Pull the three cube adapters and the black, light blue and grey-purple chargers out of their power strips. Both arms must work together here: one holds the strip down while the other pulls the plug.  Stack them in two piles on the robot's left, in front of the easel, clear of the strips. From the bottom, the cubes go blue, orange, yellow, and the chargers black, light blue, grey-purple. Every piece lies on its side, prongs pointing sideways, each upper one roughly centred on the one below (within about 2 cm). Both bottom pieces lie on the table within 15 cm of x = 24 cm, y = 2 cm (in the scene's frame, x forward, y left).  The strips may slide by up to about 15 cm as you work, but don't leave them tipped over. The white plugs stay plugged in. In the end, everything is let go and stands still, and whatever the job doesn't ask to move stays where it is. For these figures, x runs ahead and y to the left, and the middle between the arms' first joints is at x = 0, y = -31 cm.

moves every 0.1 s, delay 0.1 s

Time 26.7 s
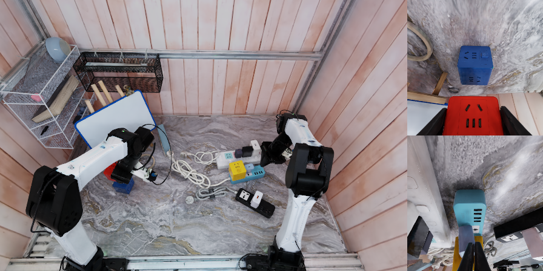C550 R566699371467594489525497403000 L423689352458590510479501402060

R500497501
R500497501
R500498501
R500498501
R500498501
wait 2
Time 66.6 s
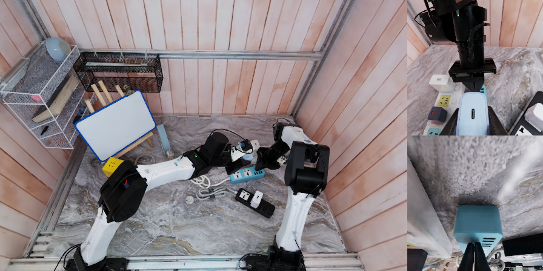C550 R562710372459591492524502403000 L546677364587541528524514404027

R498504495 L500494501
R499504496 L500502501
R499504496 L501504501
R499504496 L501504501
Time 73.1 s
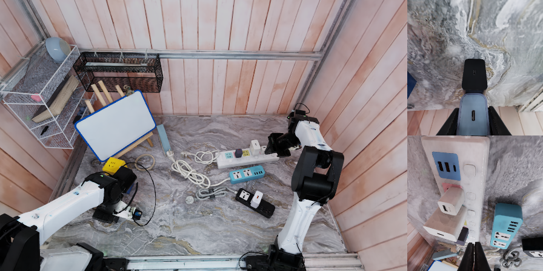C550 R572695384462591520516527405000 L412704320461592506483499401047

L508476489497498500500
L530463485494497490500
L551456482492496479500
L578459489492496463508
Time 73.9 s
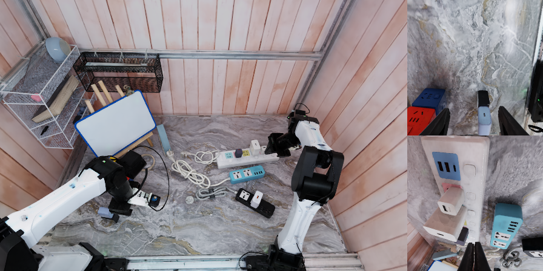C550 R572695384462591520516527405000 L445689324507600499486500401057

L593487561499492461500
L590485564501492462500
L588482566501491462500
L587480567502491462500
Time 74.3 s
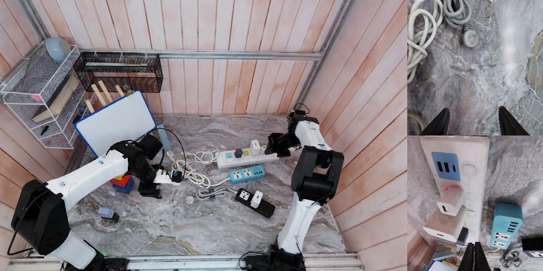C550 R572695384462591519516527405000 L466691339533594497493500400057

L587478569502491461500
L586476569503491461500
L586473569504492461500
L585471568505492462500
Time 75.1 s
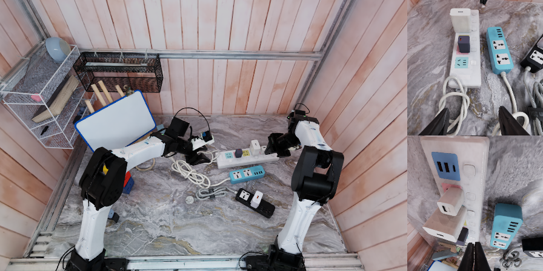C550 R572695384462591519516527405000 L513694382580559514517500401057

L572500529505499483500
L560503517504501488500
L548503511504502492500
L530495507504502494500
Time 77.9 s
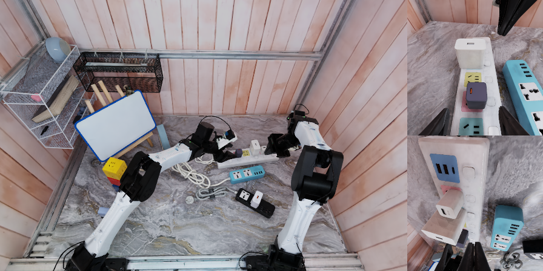C550 R572698385463591520514527405000 L540705391588545515517500401057

R488530519503502500500 L520508502501499499500
R486525517 L513499503
R488521512502500500500 L507493505502499499500
R492515509 L502495504
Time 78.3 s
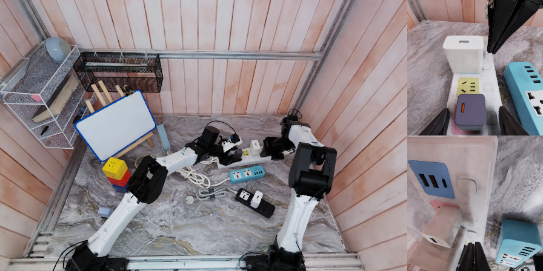C550 R570706388463591520513526404000 L545708390589543514515501401057

R496514507 L500498504
R497514501500500499500 L499500503
R497514497498499498500 L499501502
R498514496497499498500 L499501502
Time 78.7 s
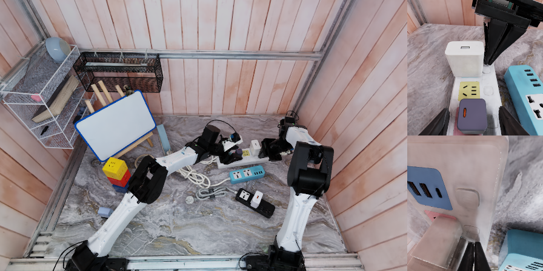C550 R569710389463591520512526404000 L545707391589543514515501401057

R498515496497499498500 L499501502
R499521493495499497500 L499501502
R500527490493499496500
R503540483489499494500 L500500501500499500460
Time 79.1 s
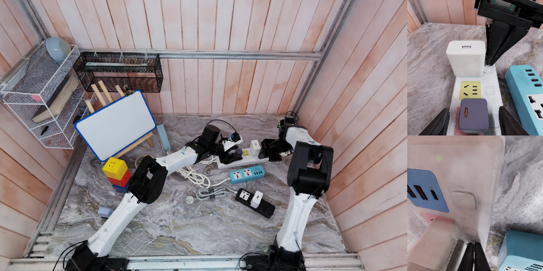C550 R569710389463591520512526404000 L545707391589543515516501401057

R506553477485500492500 L501498501501500500460
R508564469482500490500 L501497501501500499473
R511576462478499488500 L501496502502500499485
R514587454474499486500 L503482503504500496485
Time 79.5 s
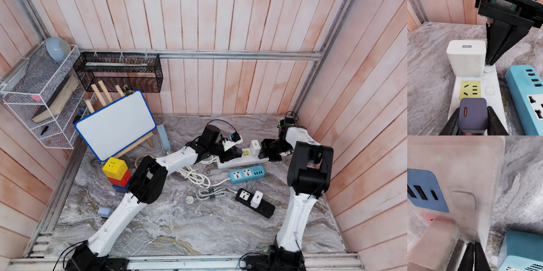C550 R569710389463591520512526404000 L545707391589544515516501401028

R517596447471499483500 L506469504507501493485
R519601440468498481500 L508452506511502490490
R522611431465498479500 L511435507514503486490
R522610432465498479500 L513419507519502483490
R522610432465498479500 L514402508525501480490
R522610432465498479500 L515394507523502477490
R522610432465498479500 L515385506521503475490
R522610433466498479500 L516376506527506474490
R522609433466498479500 L516367505534509474490
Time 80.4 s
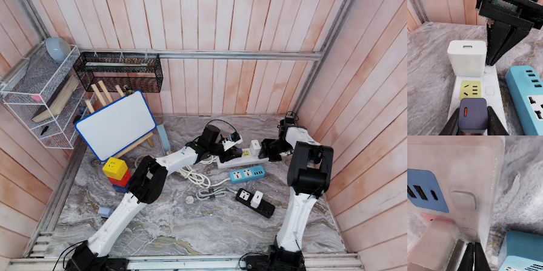C550 R569710389463591520512526404000 L545707391589543515517500401027

R522609433466498479500 L516358503532511472490
R522610432465498479500 L516350501530512470490
R521610432465498479500 L514352501526508474490
R500500500500500500500 L500500500500500500490
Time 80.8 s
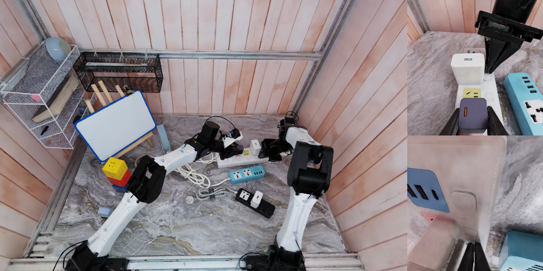C550 R569710389463591520511526404000 L548690395594530516513510401027

R500500500500500500500 L500500500500500500490
R502503498 L499526499496500503490
R500504498 L500515500
R499504498 L500497500
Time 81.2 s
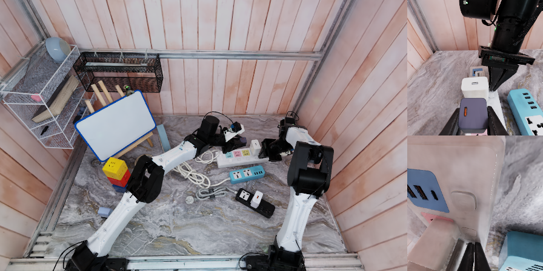C550 R569710389463591520511526404000 L548691394594531516513509401027

R499504499 L500489500
R499504498 L501489500
R499504498 L500480499500500500490
R500504498 L499469497499500501490
R501504498 L485456487500501504490
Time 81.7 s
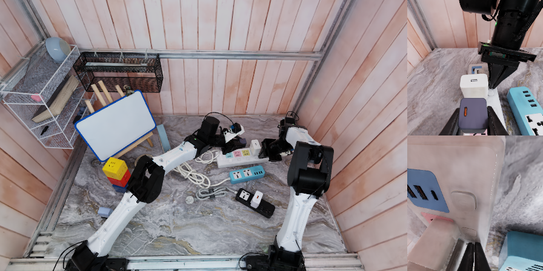C550 R569710389463591520511526404000 L548691394594532515513508401027

R501504498 L472447477501503507490
R502493495497500500500 L450453460502504512490
R503482491495499500500 L438454449505506514490
R508464487495500499500 L424470443504506517490
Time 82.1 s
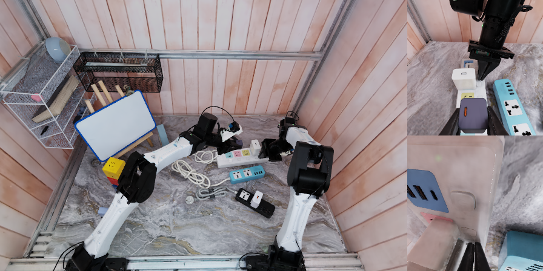C550 R569710388463591519511525404000 L539685385590543511511504401027

R510447487498500498500 L420485443502506519490
R519437484505502490500 L418498441500506522490
R526429480512504483500 L418505438498506524490
R528426470517506476500 L417505435498506524490
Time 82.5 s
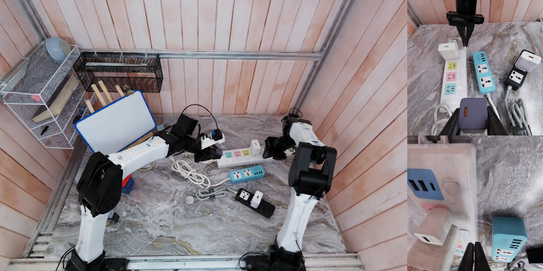C550 R574700383470594516511520403000 L512679366579561507505505400027

R529430461519508473500 L416503434498507524490
R522447464516507477500 L415502433498507524490
R517459472513506483500 L414503433497507524490
R509473489510503491500 L413506430496507524490
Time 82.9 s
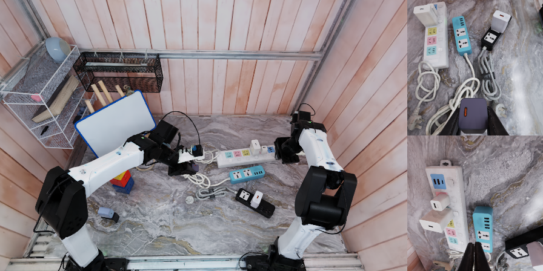C550 R580683369493596527511528405000 L488678348564577503500505400027

R502482498508501497500 L412507429496508525490
R499486503507500499500 L411507429496508527490
R499486504507500499500 L410507430495509528490
R499485505507500499500 L403507436495509535490
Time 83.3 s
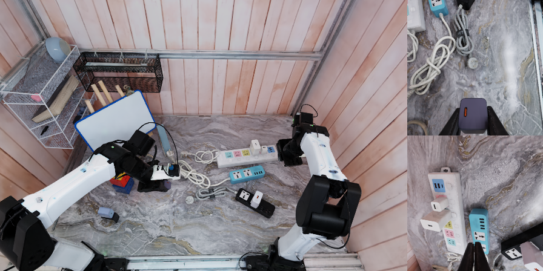C550 R580683367496596528511528405000 L466678332548588502495505400027

R500484505507500499500 L397507441495510541490
R500484505508500499500 L397505458497510548490
R501484505508500499500 L397504471499509553490
R500485504507500500500 L402504487502508554490
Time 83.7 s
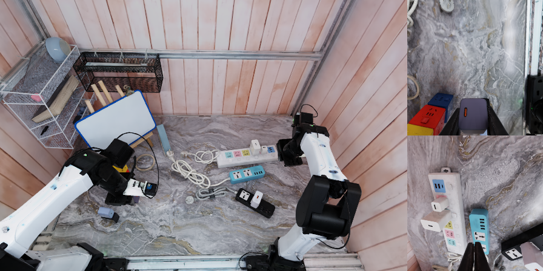C550 R580682368496595530511530405000 L436678321507600503488504401027

R500489503505500500500 L407503498505507552490
R499495503 L431513495502505536490
R498499502 L455522490498503520490
R498500501 L476517490497502509490
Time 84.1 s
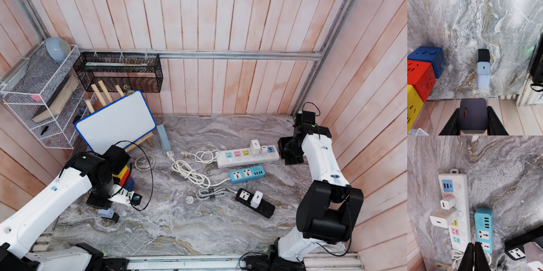C550 R580679368497594533511534407000 L418682322472596508483503401027

R499500501 L487509492498502504490
L493502494499502502490
L493501492498502502490
L493501489497502502490
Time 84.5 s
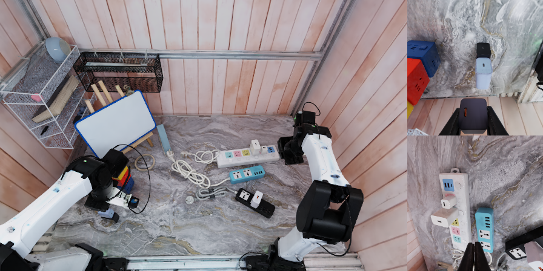C550 R580679368496594534511534407000 L415685323469595509483503402027

L493501488496502503490
L494501489497501502490
L495500491497500502490
L496501493497500501490
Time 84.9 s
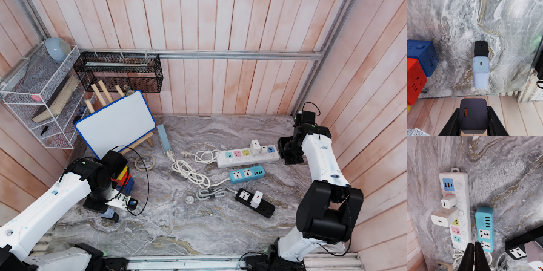C550 R580679368496594534511534407000 L414685321468594508481502402027

L498500496
L499500498
hold
hold
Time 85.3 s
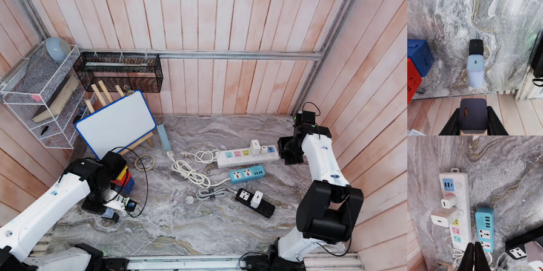C550 R580679368496594534511534407000 L413685320467594506481500402027

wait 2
L502506503502499501490
L503512505503498501490
L503517505503497502490
L505519507504497502490
L506518508504498502490
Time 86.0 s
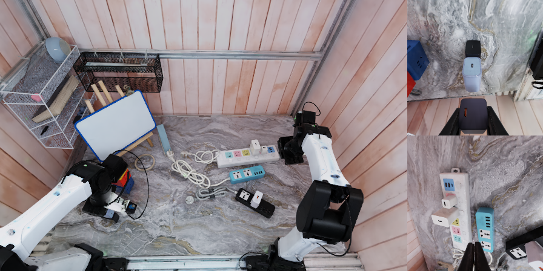C550 R580679369496594534511534407000 L412688319465594505483499402027

L505516507503498501490
L504512507503499500490
L504510506
L503506505
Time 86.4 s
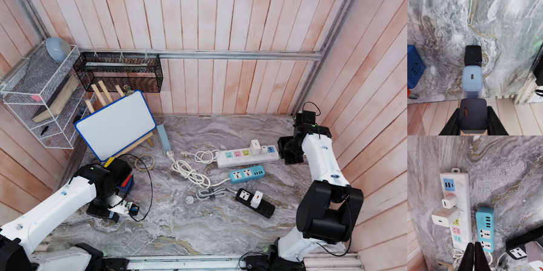C550 R580679369496594534511534407000 L413693319464593505483499401027

L503504504501499500490
L503502504
L503502504
L503501504
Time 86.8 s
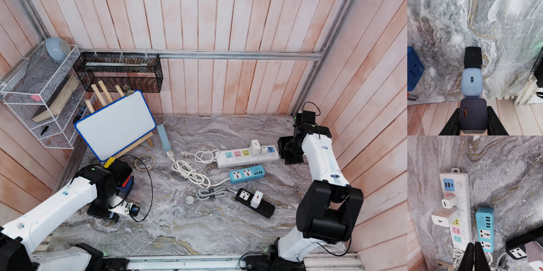C550 R580679369496594534511534407000 L413694319464593505483498401027

L503501504
L503501504502500500522
L502500503502500500522
L504488497500499501517
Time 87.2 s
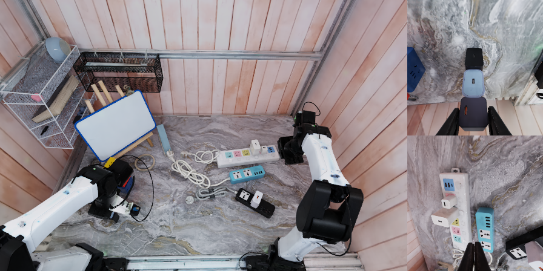C550 R580679369496594534511534407000 L413694319464593505484499401040

L506476490497497502500
L520466487497494502500
L532462484498491503500
L549473482498490502500
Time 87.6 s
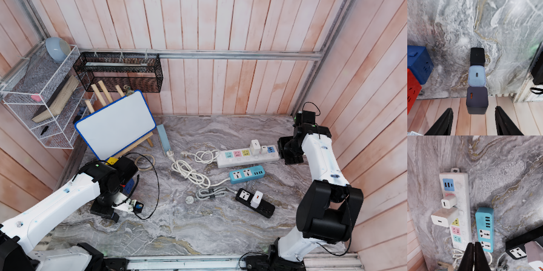C550 R580679369496594534511534407000 L421686320463593507484501401048

L558483482499488502500
L552491486498492501500
L543494490498497500500
L522495492498498500500
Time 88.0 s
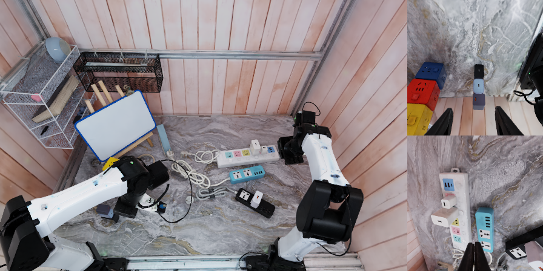C550 R580679369496594534511534407000 L440682317462592508484502401048

L507495493497498500500
L498496493497498501500
L497496494497498501500
L498496495497499501500
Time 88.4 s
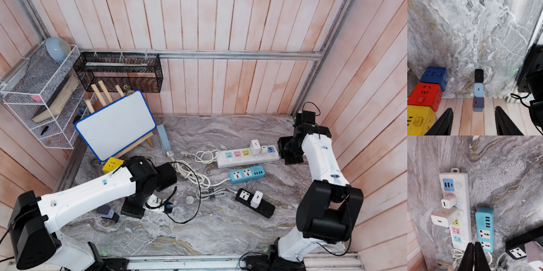C550 R580679369496594534511534407000 L442682317462592508486502401048

L499497495497499500500
L499498496
L499499497
hold
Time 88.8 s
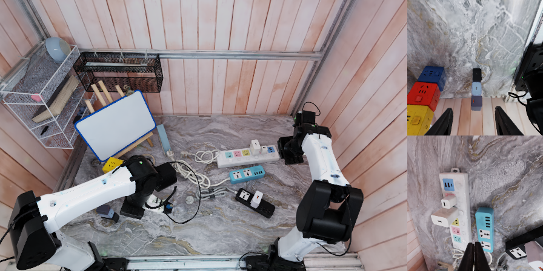C550 R580679369496594534511534407000 L442681316462592506487501401048

hold
hold
hold
hold
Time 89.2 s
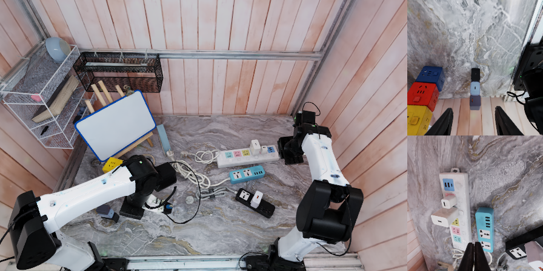C550 R580679369496594534511534407000 L442681316462592505487500401048

hold
hold
hold
hold
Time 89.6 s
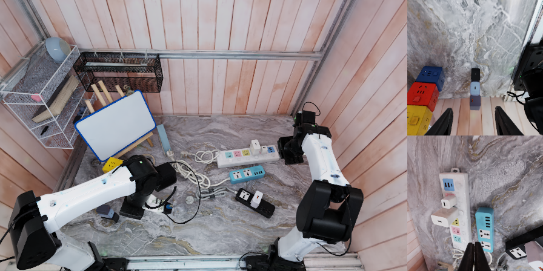C550 R580679369496594534511534407000 L442681316462592505487500401048

hold
hold
hold
hold
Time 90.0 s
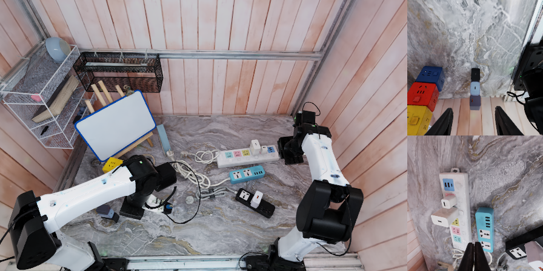C550 R580679369496594534511534407000 L442681316462592505487500401048

hold
hold
hold
hold
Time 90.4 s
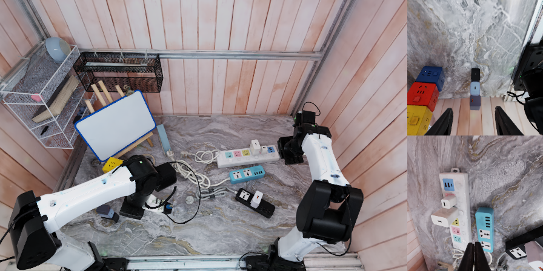C550 R580679369496594534511534407000 L442681316462592505487500401048

done
